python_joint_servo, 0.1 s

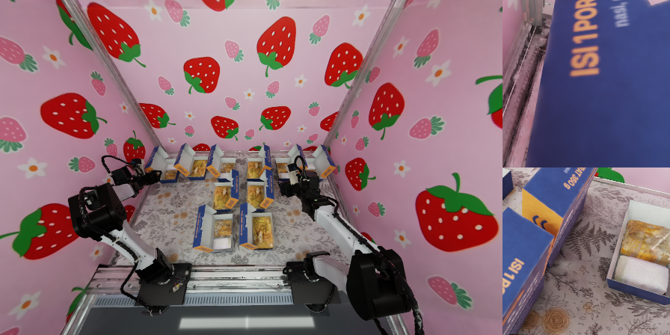R joints 8 68 37 -2 -10 -7, 354 -231 175, 80 28 -53, 33 -94 0, 75. L joints 32 111 63 13 29 6, 465 502 104, 86 -3 -51, 8 -98 20, 74. Camera -73 -51 800, 64 -1 -77, -1 -100 0
right.servo_j([0.132, 1.182, 0.645, -0.030, -0.182, -0.122])
right.gripper.move(0.075)
left.servo_j([0.557, 1.941, 1.093, 0.223, 0.505, 0.108])
left.gripper.move(0.074)

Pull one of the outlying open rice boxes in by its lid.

right.servo_j([0.135, 1.168, 0.663, -0.040, -0.199, -0.121])
right.gripper.move(0.074)
left.servo_j([0.551, 1.953, 1.115, 0.249, 0.500, 0.104])
